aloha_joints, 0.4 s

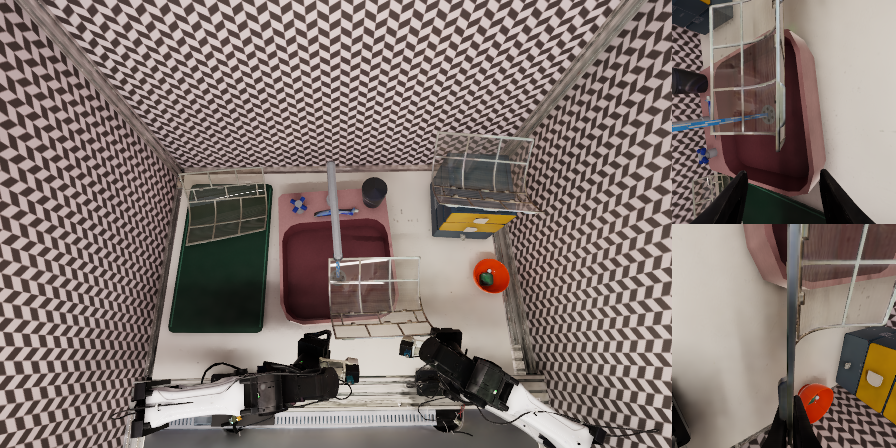R joints 57 39 49 -77 26 -38, 134 -233 183, 54 6 -84, 84 -3 54, 1. L joints -85 63 65 -60 -28 26, 110 54 236, 51 -41 -76, -81 6 -58, 51. Camera 89 27 1150, 35 0 -94, -1 -100 0
[-1.475, 1.103, 1.129, -1.044, -0.495, 0.446, 0.55, 0.995, 0.674, 0.850, -1.349, 0.446, -0.658, 0.01]

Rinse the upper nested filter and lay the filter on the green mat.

[-1.527, 1.247, 1.248, -1.077, -0.521, 0.345, 0.55, 1.028, 0.656, 0.815, -1.368, 0.483, -0.613, 0.00]
